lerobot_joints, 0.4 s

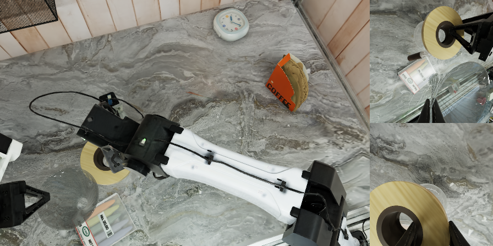R joints 49 125 115 -54 7 37, 366 78 130, 36 25 -90, 21 -96 -18, 40. L joints 3 88 88 -83 31 12, 287 229 220, 11 -50 -86, -22 -85 47, 5. Camera 150 2 756, 34 -11 -93, -30 -95 0
{"right_j1.pos": 48.5, "right_j2.pos": 125.5, "right_j3.pos": 115.3, "right_j4.pos": -54.3, "right_j5.pos": 6.7, "right_j6.pos": 37.1, "right_grip.pos": 43, "left_j1.pos": 2.8, "left_j2.pos": 88.4, "left_j3.pos": 87.6, "left_j4.pos": -83.0, "left_j5.pos": 31.0, "left_j6.pos": 12.1, "left_grip.pos": 5}

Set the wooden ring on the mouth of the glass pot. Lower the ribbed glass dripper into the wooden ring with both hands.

{"right_j1.pos": 47.9, "right_j2.pos": 125.2, "right_j3.pos": 113.6, "right_j4.pos": -53.4, "right_j5.pos": 6.2, "right_j6.pos": 36.6, "right_grip.pos": 0, "left_j1.pos": 2.8, "left_j2.pos": 88.4, "left_j3.pos": 87.6, "left_j4.pos": -83.0, "left_j5.pos": 31.0, "left_j6.pos": 12.1, "left_grip.pos": 0}
